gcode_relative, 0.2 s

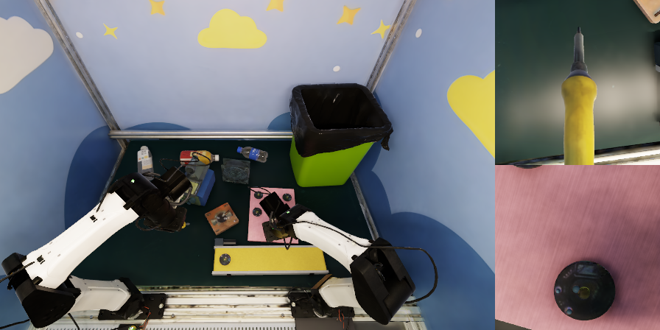R 228 -167 67, 28 6 -96, 25 -97 1, 53. L 186 163 214, 14 -2 -99, -18 -98 0, 14. Camera -121 -53 879, 64 -2 -77, -1 -100 1

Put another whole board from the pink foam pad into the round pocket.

T1 G91 G1 X6.7 Y0.5 Z-10.1 A0.0 B0.0 C0.0 S53.7
T2 G91 G1 X0.0 Y0.0 Z0.0 A0.0 B0.0 C0.0 S0.3
